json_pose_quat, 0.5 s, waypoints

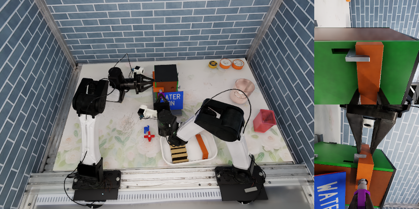R 343 15 145, 100 4 -1, 0 15 99, 8. L 437 58 146, 3 -100 0, 0 0 100, 23. Camera -179 35 836, 57 0 -82, -3 -100 -2
{"right": {"position": [0.343, 0.015, 0.145], "rotation": [0.525, 0.452, 0.547, 0.471], "gripper": 0.008}, "left": {"position": [0.437, 0.058, 0.146], "rotation": [0.708, 0.706, 0.013, 0.011], "gripper": 0.023}}

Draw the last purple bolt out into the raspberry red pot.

{"right": {"position": [0.331, 0.013, 0.146], "rotation": [0.205, 0.669, 0.240, 0.673], "gripper": 0.000}, "left": {"gripper": 0.000}}
